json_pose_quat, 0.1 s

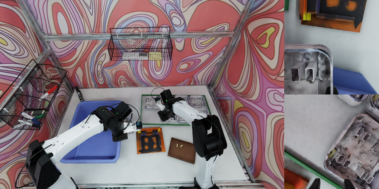R 415 -170 76, 32 11 -94, 52 -85 8, 27. L 249 68 163, 15 -16 -98, -97 -19 -12, 2. Camera -100 -44 873, 66 1 -75, -1 -100 -3
{"right": {"position": [0.415, -0.170, 0.076], "rotation": [0.007, -0.948, -0.271, -0.169], "gripper": 0.027}, "left": {"position": [0.249, 0.068, 0.163], "rotation": [0.012, 0.763, -0.637, 0.108], "gripper": 0.002}}

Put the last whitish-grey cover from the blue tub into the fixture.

{"right": {"position": [0.355, -0.213, 0.102], "rotation": [-0.002, -0.898, -0.414, -0.150], "gripper": 0.028}, "left": {"position": [0.243, 0.000, 0.172], "rotation": [-0.020, 0.785, -0.605, 0.127], "gripper": 0.000}}
